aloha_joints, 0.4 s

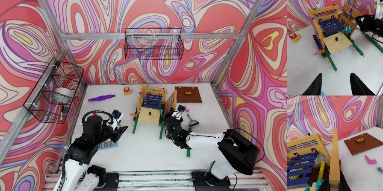R joints 49 90 36 37 57 32, 354 -121 185, 97 -17 -15, -21 -93 -30, 12. L joints -18 38 45 -39 21 13, 214 171 258, 65 -57 -51, -66 -75 1, 45. Camera -119 63 905, 63 -1 -77, -2 -100 -1
[-0.308, 0.668, 0.783, -0.689, 0.367, 0.227, 0.49, 0.853, 1.572, 0.632, 0.641, 0.992, 0.555, 0.13]

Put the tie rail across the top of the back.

[-0.308, 0.668, 0.783, -0.689, 0.367, 0.227, 0.49, 0.866, 1.577, 0.651, 0.623, 0.998, 0.543, 0.00]
